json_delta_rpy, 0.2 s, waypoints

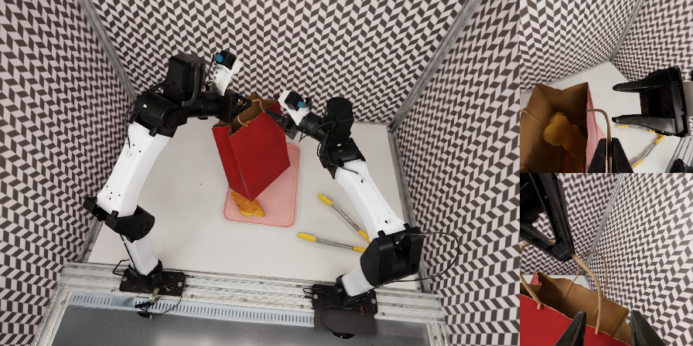R 408 -38 422, 50 87 0, 80 -46 40, 40. L 380 30 454, 55 -70 -46, -62 -71 33, 3. Camera -130 -41 975, 51 3 -86, 8 -100 1

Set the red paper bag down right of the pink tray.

{"right": {"position": {"x": 3.6, "y": 13.2, "z": -3.4}, "rotation": {"roll": -0.2, "pitch": 0.2, "yaw": 0.0}}, "left": {"position": {"x": 0.1, "y": 0.0, "z": 0.2}, "rotation": {"roll": 0.0, "pitch": 0.0, "yaw": -0.1}, "grip": 0.01}}
